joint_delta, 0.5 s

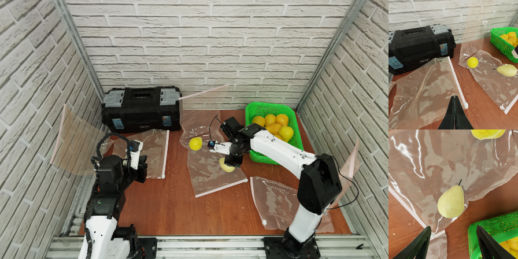R joints 34 103 84 -57 5 -42, 333 -102 123, 24 6 -97, 94 -26 22, 68. L joints 1 36 34 -23 19 9, 266 252 228, 86 -31 -41, -34 -94 -1, 0. Camera -127 67 883, 63 -1 -78, -1 -100 0

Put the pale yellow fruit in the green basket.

R504505497487502501499
